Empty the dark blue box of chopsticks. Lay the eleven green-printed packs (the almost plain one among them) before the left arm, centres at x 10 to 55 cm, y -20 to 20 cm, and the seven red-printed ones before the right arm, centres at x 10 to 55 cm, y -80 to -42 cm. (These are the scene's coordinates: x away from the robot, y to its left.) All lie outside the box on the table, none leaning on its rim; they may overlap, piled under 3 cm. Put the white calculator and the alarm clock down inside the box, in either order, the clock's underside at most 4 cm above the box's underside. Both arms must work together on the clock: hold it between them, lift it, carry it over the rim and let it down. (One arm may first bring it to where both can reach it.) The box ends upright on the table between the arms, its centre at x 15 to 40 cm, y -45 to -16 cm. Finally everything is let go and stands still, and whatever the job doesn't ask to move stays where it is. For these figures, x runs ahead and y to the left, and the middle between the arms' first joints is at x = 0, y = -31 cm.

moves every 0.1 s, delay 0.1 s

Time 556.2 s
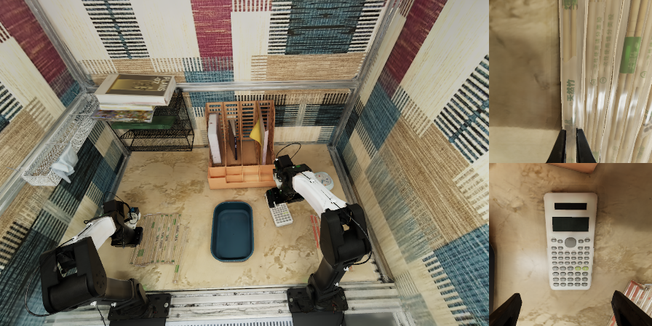C551 R535706364496599515597500524091 L386727330498599512600501504009

L498502508505501499492
L500501505504500499492
L502499503503500498492
L502498502
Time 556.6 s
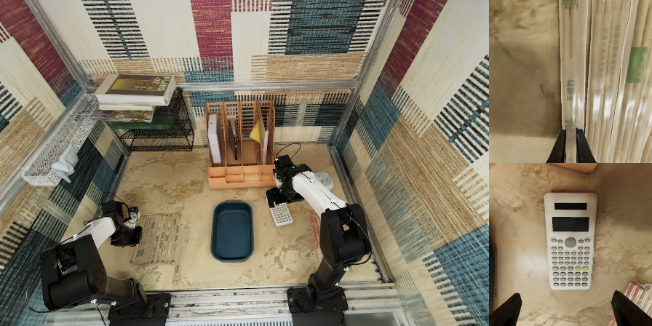C551 R535706364496599515597500524091 L385728332498599515600501504009

L502498501
L502498501
L503498501
L502498501
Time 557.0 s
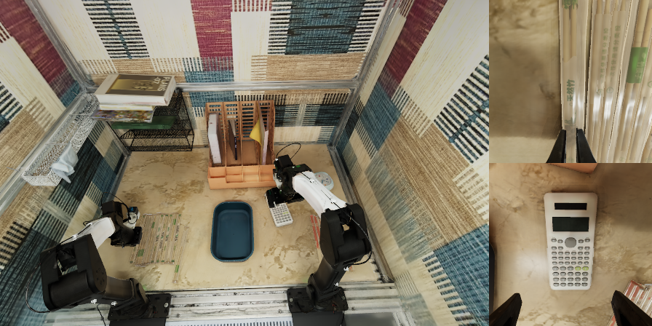C551 R535706364496599515597500524091 L385728332499599515600501504009

L502498501
L502498501
L501497502
L501497502
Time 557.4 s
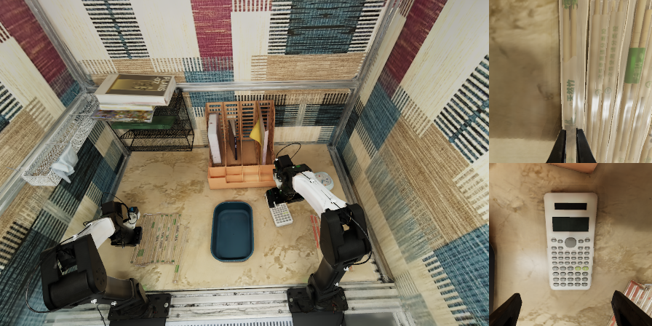C551 R535706364496599515597500524091 L386728332500599516600499504009

L500497502
L499497502
L499498502
hold
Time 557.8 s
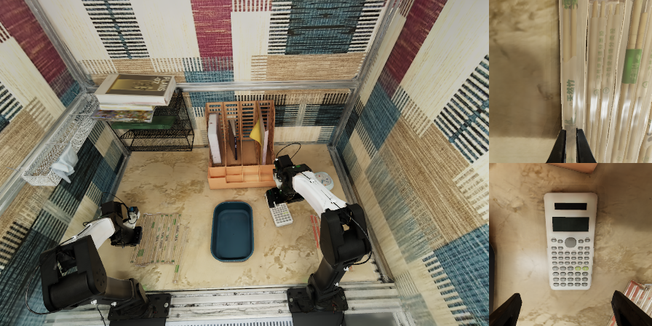C551 R535706364496599515597500524091 L386728332500599517600500504009

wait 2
R501511503 L500499501500500501514
R501522506 L500499501500500501510
R501533507 L499499501500500501507
R503541505498499499500 L498499501
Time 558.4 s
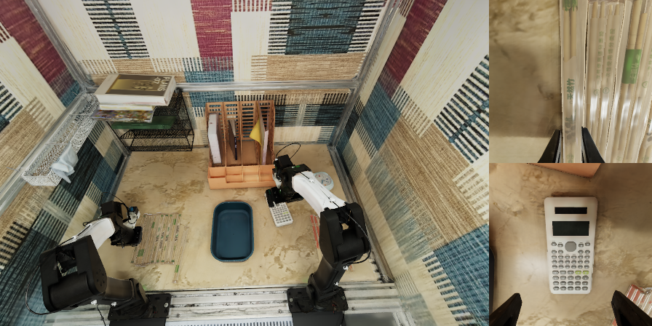C551 R535709366496599516597500524091 L386728332500599517600500504019

R504538503 L498484501
R503533503 L498469501
R503529502 L498456502
R503521501 L499466501
